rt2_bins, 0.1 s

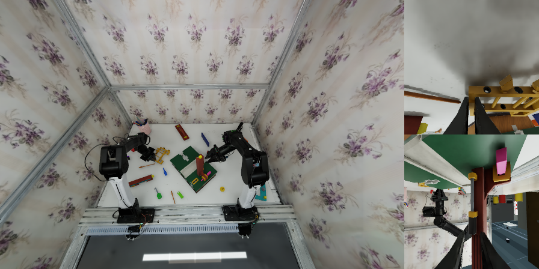R 262 -114 185, -28 84 -46, -95 -31 1, 22. L 362 281 19, -3 -29 -96, 86 -50 13, 7. Camera -128 -71 883, 65 -1 -76, -2 -100 0

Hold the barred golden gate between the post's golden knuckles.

0 128 128 128 128 128 128 189 128 128 128 128 128 129 255
